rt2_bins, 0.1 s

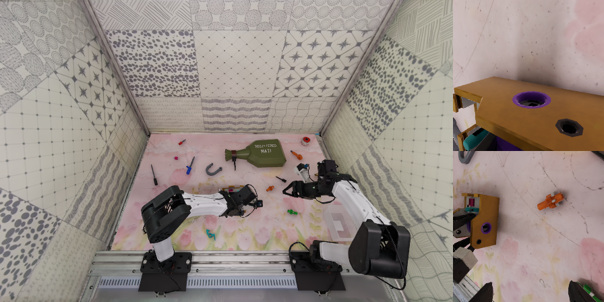R 250 -227 127, 25 59 -77, 15 -80 -57, 65. L 247 3 40, 51 -18 -84, -86 -2 -52, 54. Camera -128 62 882, 63 0 -77, 0 -100 0

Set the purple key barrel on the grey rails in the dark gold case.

0 128 128 128 128 128 128 75 128 126 128 128 128 128 219
